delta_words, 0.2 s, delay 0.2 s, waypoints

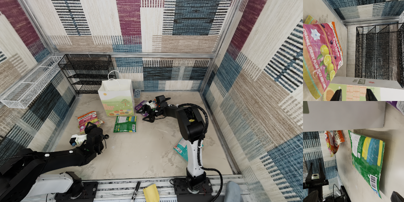R -65 714 518, -89 44 5, 44 90 -3, 87. L -370 663 405, -55 18 82, -1 -98 20, 29. Camera 807, 1 73 68, 100 -1 0

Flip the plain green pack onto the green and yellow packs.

R left 9 up 1 near 4 tipnear 1 ccw 3 tipleft 6 open 1 L left 1 tipaway 0 open 1
